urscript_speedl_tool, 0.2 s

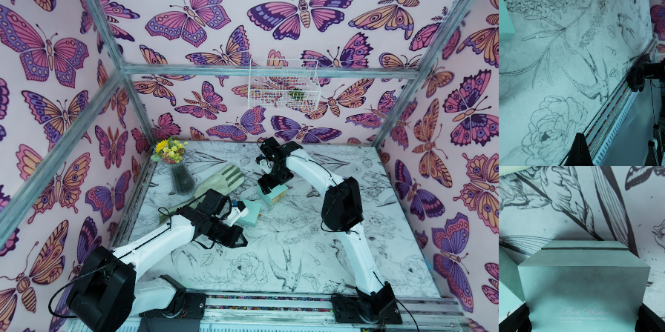R 104 791 545, -9 99 11, 80 0 60, 92. L -10 751 288, 71 70 -8, 61 -66 -43, 0. Camera 861, 1 77 64, 100 -1 0

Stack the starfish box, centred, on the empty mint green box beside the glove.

speedl(in_tool([0.008, 0.001, 0.002, 0.01, 0.11, 0.00]), a=5) # right
rq_move(0) # right
speedl(in_tool([-0.134, -0.048, -0.098, -0.01, 0.13, -0.01]), a=5) # left
rq_move(255) # left
